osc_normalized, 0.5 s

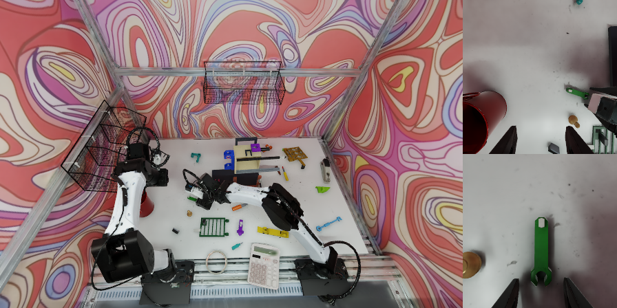R 302 206 21, 20 55 -81, 94 -33 1, 41. L 309 348 201, 40 -4 -91, 0 -100 4, 44. Camera -123 65 890, 64 -2 -77, -2 -100 1

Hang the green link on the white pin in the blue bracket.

[0.009, 0.022, -0.031, 0.000, 0.000, 0.000, 0.09, 0.001, -0.005, 0.001, -0.006, -0.002, -0.006, 0.02]
